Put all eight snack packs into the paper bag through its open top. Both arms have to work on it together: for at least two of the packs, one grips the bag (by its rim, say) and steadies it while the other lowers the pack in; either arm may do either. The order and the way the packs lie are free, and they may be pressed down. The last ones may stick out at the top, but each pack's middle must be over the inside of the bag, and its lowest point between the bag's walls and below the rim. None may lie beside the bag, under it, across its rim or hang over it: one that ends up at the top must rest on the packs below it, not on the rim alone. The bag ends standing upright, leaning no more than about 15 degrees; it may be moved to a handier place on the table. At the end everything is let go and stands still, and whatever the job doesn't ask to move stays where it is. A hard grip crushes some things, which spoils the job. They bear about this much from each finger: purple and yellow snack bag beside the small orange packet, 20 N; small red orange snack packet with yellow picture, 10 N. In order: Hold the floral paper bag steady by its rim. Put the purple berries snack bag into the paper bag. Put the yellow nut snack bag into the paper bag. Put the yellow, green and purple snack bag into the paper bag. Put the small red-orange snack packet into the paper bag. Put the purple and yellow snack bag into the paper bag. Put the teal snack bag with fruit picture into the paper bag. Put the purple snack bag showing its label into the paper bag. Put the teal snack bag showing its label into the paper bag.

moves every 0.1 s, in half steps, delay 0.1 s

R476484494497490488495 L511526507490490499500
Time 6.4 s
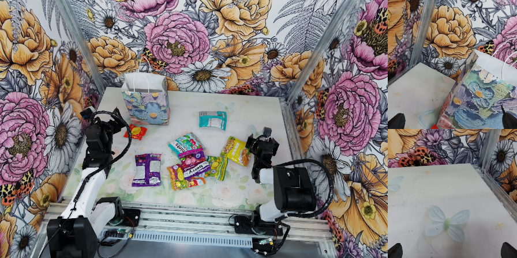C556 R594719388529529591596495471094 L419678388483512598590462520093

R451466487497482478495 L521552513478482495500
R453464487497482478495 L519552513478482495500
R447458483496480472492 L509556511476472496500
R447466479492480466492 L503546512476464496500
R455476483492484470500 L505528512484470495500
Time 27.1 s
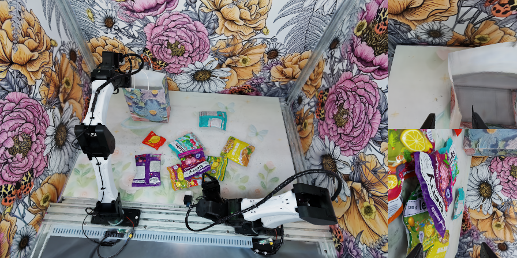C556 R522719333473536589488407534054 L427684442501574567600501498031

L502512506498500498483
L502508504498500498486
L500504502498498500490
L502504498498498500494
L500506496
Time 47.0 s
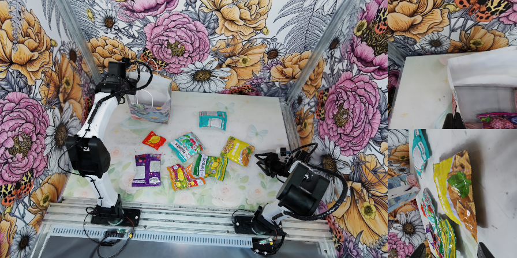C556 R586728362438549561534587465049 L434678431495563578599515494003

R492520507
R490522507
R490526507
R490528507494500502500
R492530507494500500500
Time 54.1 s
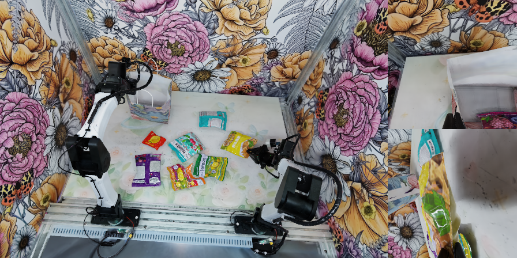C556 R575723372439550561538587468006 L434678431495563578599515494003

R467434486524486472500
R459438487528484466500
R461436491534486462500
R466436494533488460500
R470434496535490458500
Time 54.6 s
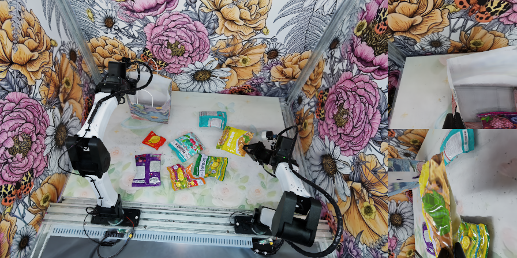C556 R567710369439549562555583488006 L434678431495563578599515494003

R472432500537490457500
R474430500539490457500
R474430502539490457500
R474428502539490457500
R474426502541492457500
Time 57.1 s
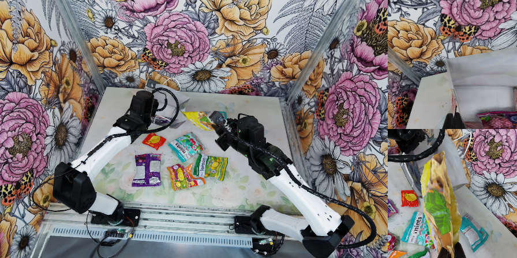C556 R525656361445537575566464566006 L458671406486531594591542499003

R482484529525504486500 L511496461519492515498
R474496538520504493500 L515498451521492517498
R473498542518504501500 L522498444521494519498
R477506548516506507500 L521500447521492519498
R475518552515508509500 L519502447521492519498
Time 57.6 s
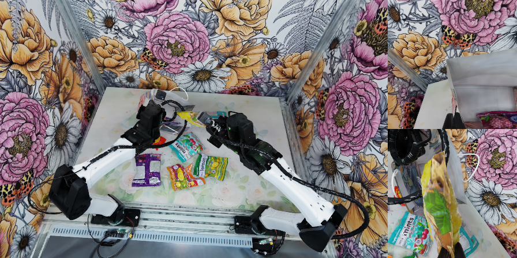C556 R519659365446538575558452566006 L465671398484519597587549505003

R470526558511508509500 L505500462517492513498
R466528562511506511500 L492496476511492507498
R473512552513506511500 L483494489506492504498
R475512554513506513500 L483494491504494502498
R472510558513504515500 L485496491504494502498
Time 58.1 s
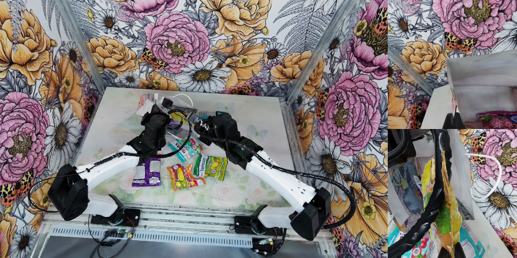C556 R512670373447540575557451566006 L468671394482511598584554509003

R475506554511504515500 L485498491
R473514554509502513506 L487498493
R471512552509502513500 L494496494
R479498541509502513500 L498496496
R481498539509502511500
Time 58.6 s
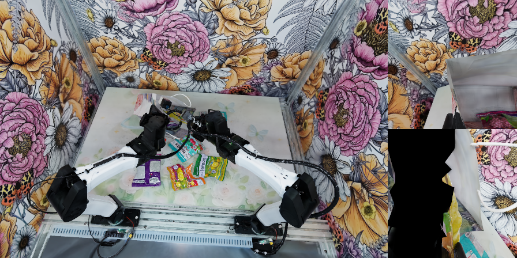C556 R506679382446540574557452567007 L466671393479509597583555512003

R482486537509502513500
R483482541511502513500 L502504500
R488474535511502513500 L502504500
R490468531511502513500
R492464529511504515500
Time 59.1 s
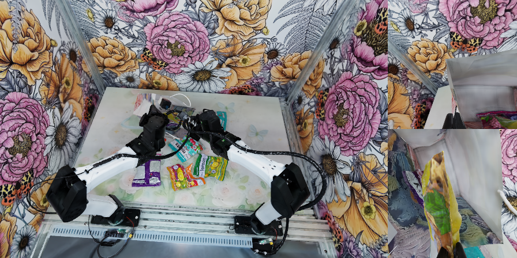C556 R502685386445542572555453569007 L466671393479509597583555513003

R490466531511504513500
R492470529511504513500
R492470529511504513500
R494468528511504513500
R492466529511504513500
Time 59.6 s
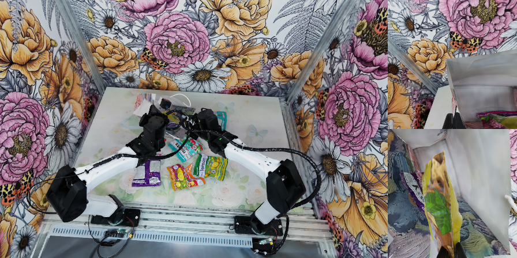C556 R500687389444542572555454570008 L466671393479509597583555513003

R496462524511504513500
R497460520511504513500
R501458518511504513506
R501458518511504513500
R503460518511506511500
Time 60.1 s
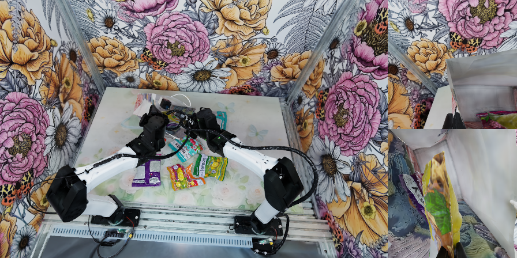C556 R499688390443541571555454570008 L466671393479509597583555512003

R501460518511506511500
R501466516509504511500
R503476512507504508500
R504490506502504506500
hold
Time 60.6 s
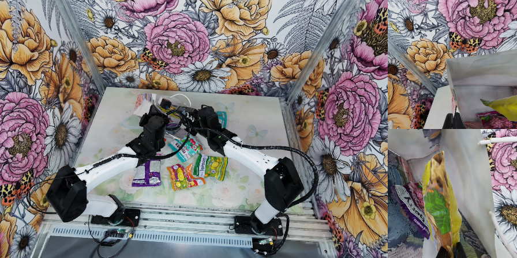C556 R499683392443535574558453567008 L466671393480509597583555512003

hold
hold
R502504498
R500504498
R500504498
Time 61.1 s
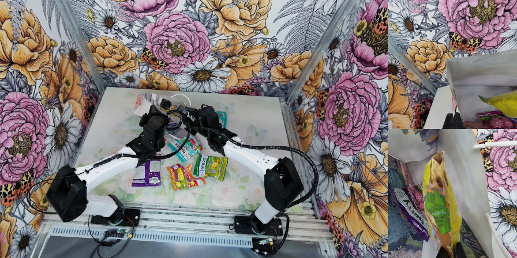C556 R499683393443534574559454567008 L466671393480509597583555512003

R500504498
R502504498
R502504498
R500504498
R500504498
R502504498
R502504498
R502504498
R502504498
R502504498
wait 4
R492512507
R485518513
R481524519
R483522519
R481512519
R483502517
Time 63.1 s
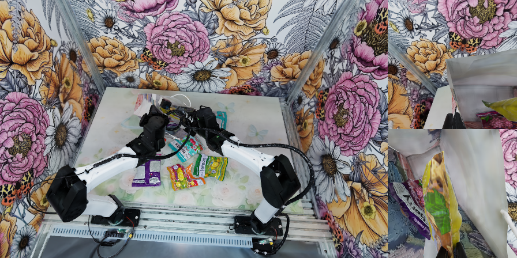C556 R498687394443537574558454568008 L466671393480509597583555512003

R481504519
R481504519
R479504521
R479504521
R483498519
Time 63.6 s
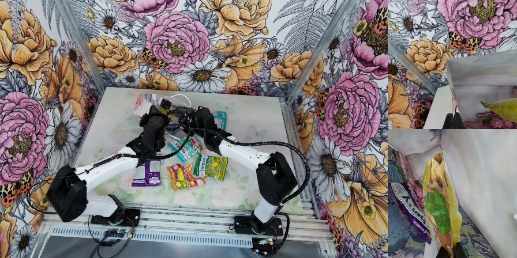C556 R496690395443537574558454568008 L466671393480509597583555512003

R487494515
R491490513
R491488513
R489488513
R491488513
R491488511
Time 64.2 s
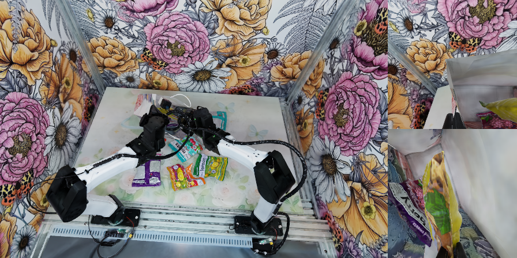C556 R495691396443537574558454567008 L466671393480509597583555512003

R494488506
R494488502
R496492500
hold
hold
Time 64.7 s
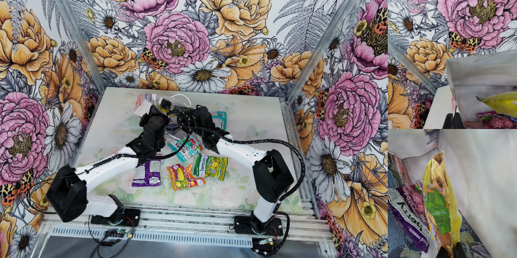C556 R495689398443535575559454566008 L466671393480509597583555512003

hold
hold
R500502498500500498524
R500502498500500498524
R500502500500500498515
hold
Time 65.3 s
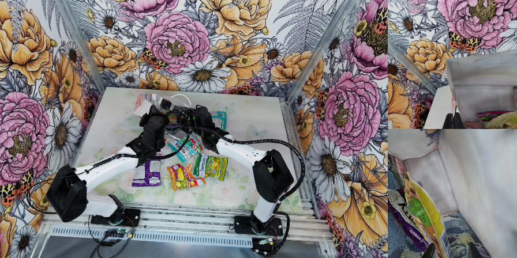C556 R494689397443534575559454566031 L466671393480510597583555512003

R502504500
R502506500
R519492479
R533476458
R544468445
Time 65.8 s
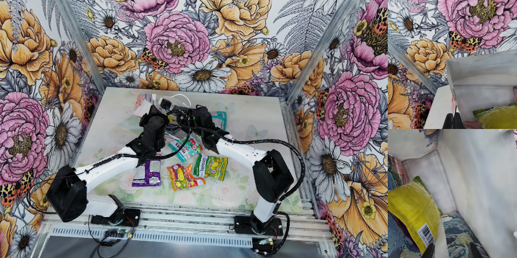C556 R495689397443534575559454566032 L466671393479510597583555512003

R556474430499502492505
R559494424499502484505
R563524418496504474500
R563548420496506466508 L485494519494500494498
R563560424498508462508 L470490538487500489498
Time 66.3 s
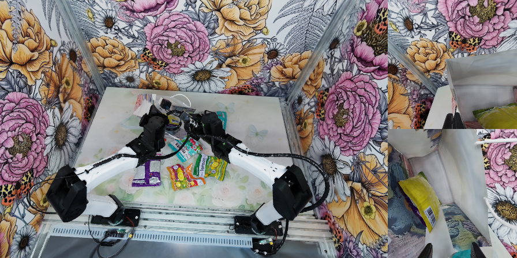C556 R503683385445535576558450564038 L466671393480510597583555512003

R563566426497508460500 L459488553481502483498
R554556444498508466500 L469492546483502485498
R557556446500508466506 L477510546477506485498
R558558444500508464506 L479528551471510486498
R562568432499508460500 L472530560467510484498
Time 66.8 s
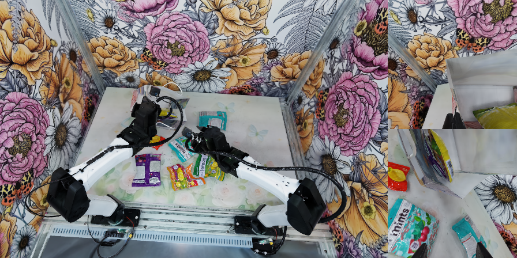C556 R511691373455543578550440562047 L458666401478518596587547511003

R553556446500506466500 L475524546473506486498
R553560450500506466500 L479522543475508484498
R555566450499506462500 L479526547473508482498
R556578438499506458500 L470528560470508478498
R547562453498504466500 L475526546477506483498
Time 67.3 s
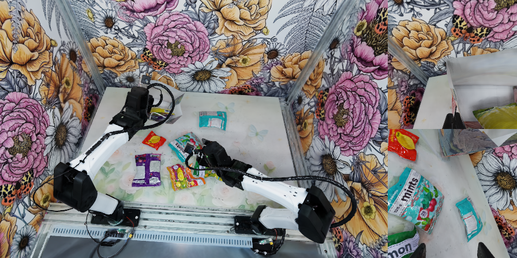C556 R518700362465550579539431561048 L450668411482533593592540504003

R549564455498506466500 L480528535477506483498
R551568455500506464500 L486530533477508483498
R552580442499504458500 L483528543477508481498
R547564457498504466500 L482524533483506485498
R552562461500504466500 L486526527483504487498
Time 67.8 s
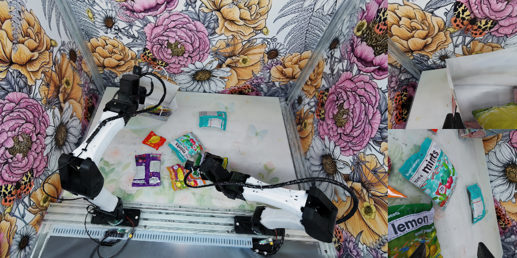C556 R522711352474556579524425561048 L443670419485544588595532500003

R553564458502506466500 L491528523483506487498
R554580444499504460500 L490524531483506485498
R549564459500506468500 L489522523485504489498
R552562465500508468500 L489524521485504489498
R554558466500508468500 L491524519485504489498
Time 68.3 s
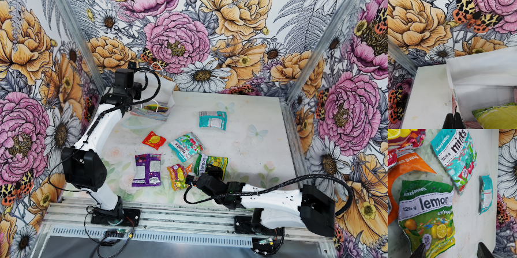C556 R526721344482559579510421561048 L439672424488551585596527498003

R552562463500506466500 L491524521485504489498
R554558466500508468500 L491524519487502489498
R552550473500508472500 L493524514487502491498
R549536481501508478500 L497522510489502491498
R546524491501508482500 L495522514489502491498
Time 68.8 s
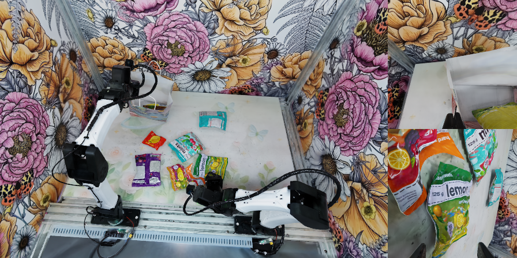C556 R529729337490561579499421561049 L437673427490555583597523497003

R542518497501506486500 L493522514489502491498
R538516498501506486500 L491522519487502489498
R536516498501504486500 L491524517487502489498
R534514498501504488500 L491526515487504489498
R534514498501504486500 L493528513487504489498
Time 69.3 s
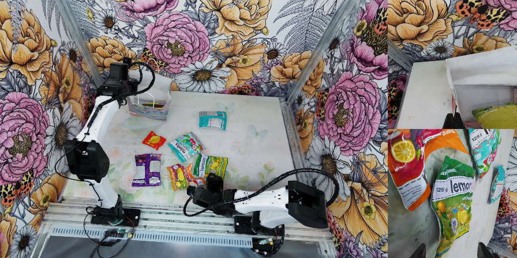C556 R530730337492561579499421561049 L435674430491558581598520497003

R530512498501504488500 L497526510487504491498
R520506499501502492500 L501522508489504493498
R510502499 L502520504491502493498
R504500500 L504518502492502495498
L502516502494502494498
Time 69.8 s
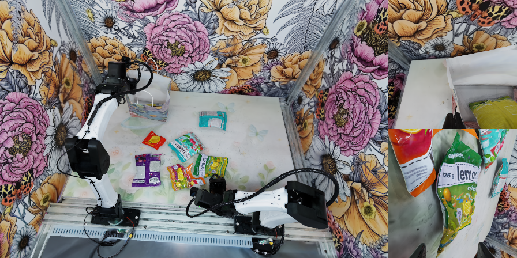C556 R534732336497561580495420560049 L434675431493560580598518496003

L502516502494502494498
L502516502494502494498
L500512502496502496498
L502506500
L502502500
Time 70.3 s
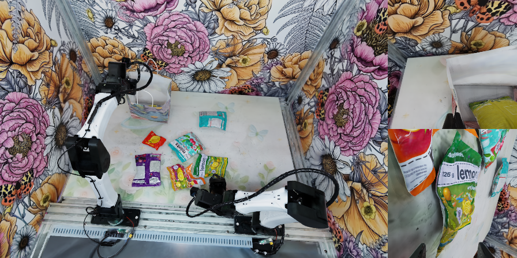C556 R535732337497560580495420560049 L434677431495562578599516494003

hold
hold
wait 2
R498522506
R499544512
R499560518
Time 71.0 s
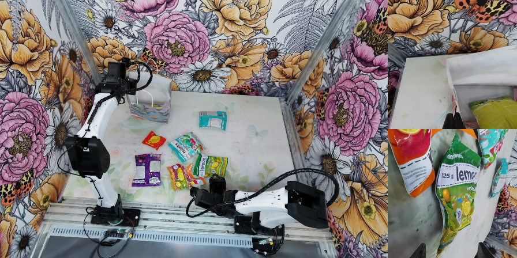C556 R534733337497560580495420560049 L434678431495562578599515494003

R495560522
R486542529498498506500
R480528533499498510500
R479518541499496508500
R485518545496494502500
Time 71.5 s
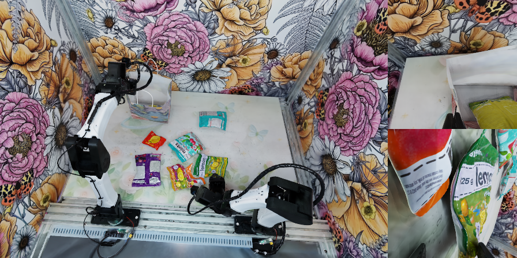C556 R535741342499558581497419558048 L434678431495562578599515494003

R489520545494492498500
R491520541492492497500
R490520537490490497500
R488520533490490495500
R488520527490490495500
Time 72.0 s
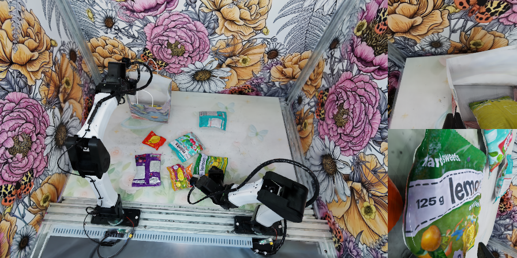C556 R535741351499557582500418557048 L434678431495562578599515494003

R487516515490490497496
R488514507490490497500
R490508501490492499492
R490500501492492499492
R490490499492494501492
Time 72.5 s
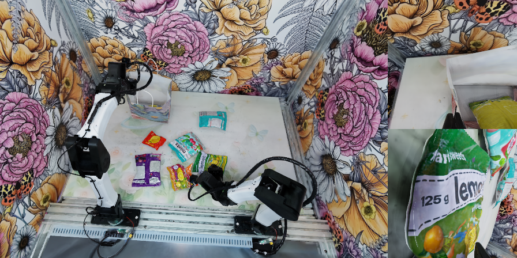C556 R534741354498559581496419559041 L434678432495562578599515494003

R490478501494496502492
R488480503496496502492
R488486505496496502492
R490496503496496502492
R490498503496496502492
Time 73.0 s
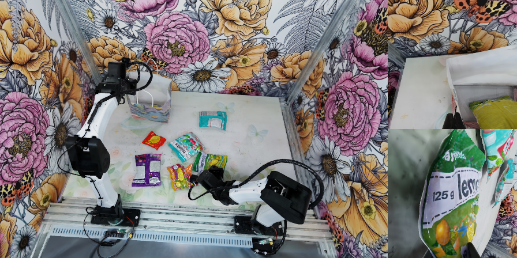C556 R534739353498560580495420560027 L434678432495562578599515494003

R490498503496496502492
R490500503496498502492
R492500503496498502492
R492500503498498502493
R494500502500498502494
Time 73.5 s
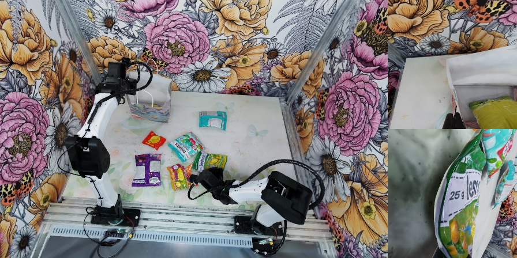C556 R534739353497561579495421561013 L434678432495562578599515494003

R494500502500498502495
R496500500500498502495
R496500502500500502495
R496500502500500500495
R496500500500500500506
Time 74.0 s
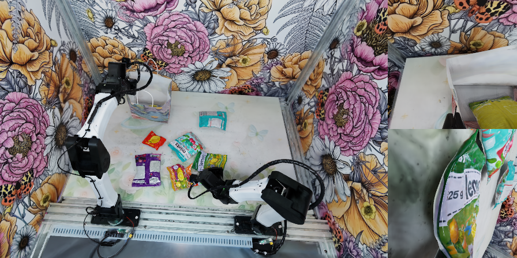C556 R534739353497561579495421561010 L434678432495562578599515494003

R498500500
hold
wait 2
R500470496
R501442490
R503432490
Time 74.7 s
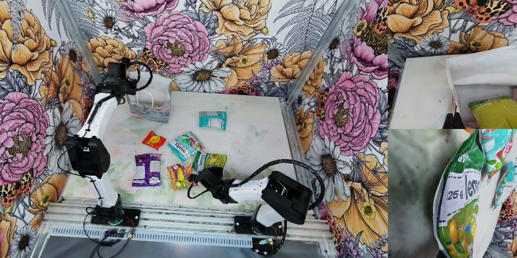C556 R533738353496562578495422562010 L434678432495562578599515494003

R501416492501500508500
R502414496497498512500
R506416494493498514500
R502414500485494523500
R500416506480490529500
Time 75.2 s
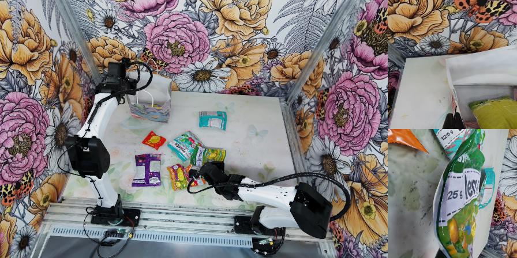C556 R531721352488563577500422563010 L434678432495562578599515494003

R497416508476484536500
R488416505475480540500
R480414501475476542500
R474412498473474544500
R472408498475472546500
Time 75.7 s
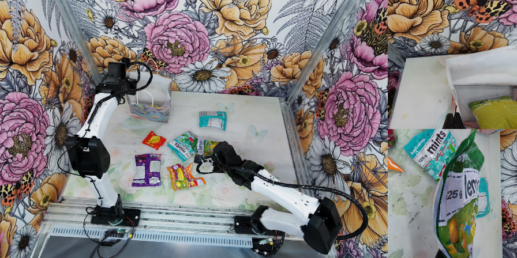C556 R531705357469568566513434574010 L434678432495562578599515494003

R470406496475472548500
R468416494475472546500 L517488477507500508498
R467426490477474542500 L535478456515500515498
R469438486478476538500 L543470447519500519498
R473434486480478537500 L552468442521500521498
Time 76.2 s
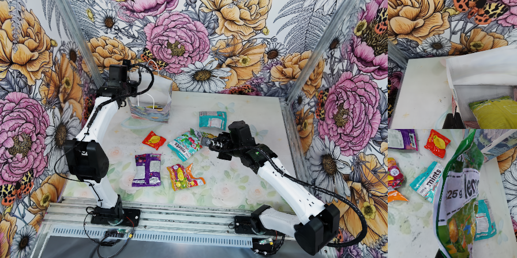C556 R528689360445565552520450584010 L436676427493558581598518495003

R475428492481480539500 L548470445526498522498
R478428493482482537500 L541470451526498522498
R476424494483482539500 L543474449526498524498
R475424490481480539500 L545476449528496524498
R479426489480482537500 L543478451526496522498
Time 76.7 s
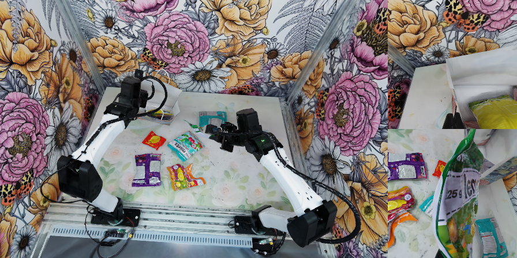C556 R525678362429558540521464591010 L448672414488545589595531497003

R477416491479480541500 L545482449528496524498
R477408491475478546500 L545486447528494524498
R481426489480482537500 L528488464521494519498
R477430491479480539500 L524490472519494517498
R472432494477478542500 L522492472517494515498
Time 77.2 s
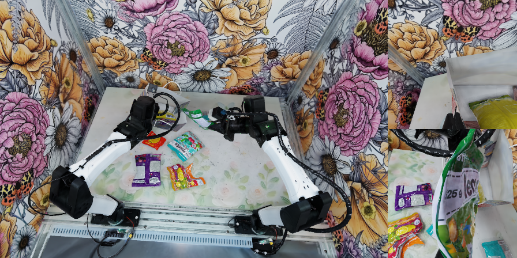C556 R523665365415545528520478595010 L458671403485529595590543502003

R466454508480482535500 L528494462521494517498
R463478518488486527500 L531494458521494517498
R463502520495490518500 L531496458521494517498
R464514524499494512500 L531496460521494519498
R456530529503494508500 L518494475515494513498
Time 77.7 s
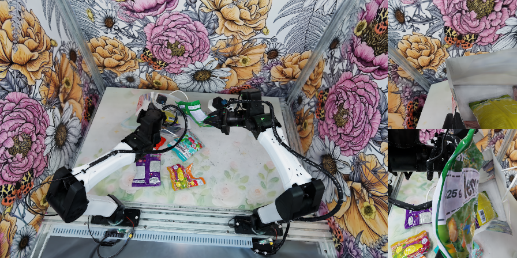C556 R518662370408535520517491598010 L465672395483516597586551507003

R450540537504494506500 L505490490509494507498
R447548546506496502500 L496488500504494504498
R447550552510500499500 L494488500504494502498
R457538545510502499500 L496490500504496502498
R459534545512504497500 L496490502504496502498
